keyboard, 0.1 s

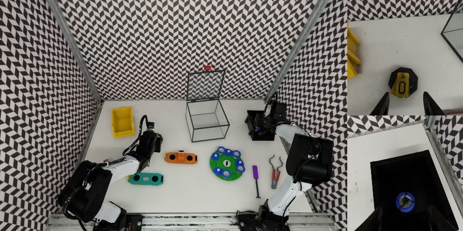R 481 777 593, 16 72 68, 97 0 -23, 59. L -111 779 488, 10 55 83, 99 0 -12, 46. Camera 886, -1 77 63, 100 1 0

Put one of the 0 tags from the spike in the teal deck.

L> x1
